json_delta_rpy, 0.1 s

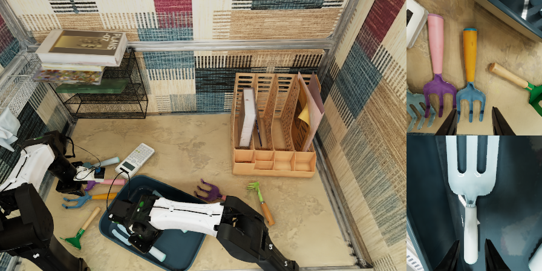R 130 125 63, -1 16 -99, 83 -55 -10, 31. L 304 368 107, -1 -12 -99, -100 -6 1, 40. Camera -115 -55 899, 63 -1 -78, -3 -100 -1

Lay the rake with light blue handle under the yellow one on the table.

{"right": {"position": {"x": -0.3, "y": 2.0, "z": -8.9}, "grip": 0.34}}
